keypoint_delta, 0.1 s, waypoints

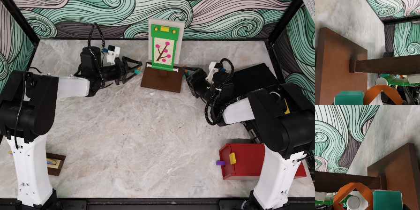R 121 625 469, -53 25 81, 34 94 -7, 59. L -75 624 495, 85 29 43, 34 -94 -5, 59. Camera 708, 1 88 47, 100 -1 0

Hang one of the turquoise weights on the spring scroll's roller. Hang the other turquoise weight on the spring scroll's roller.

R501498500514537497487461503 L499498502487538502514462498
